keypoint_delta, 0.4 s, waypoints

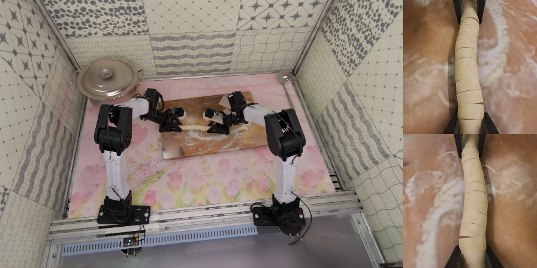R 59 910 568, -75 66 2, 4 1 100, 24. L -83 910 573, 76 65 -4, -5 0 -100, 23. Camera 944, 2 86 51, 100 -2 0

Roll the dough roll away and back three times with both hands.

R499499499501500502500500493 L500499499499502505499502496
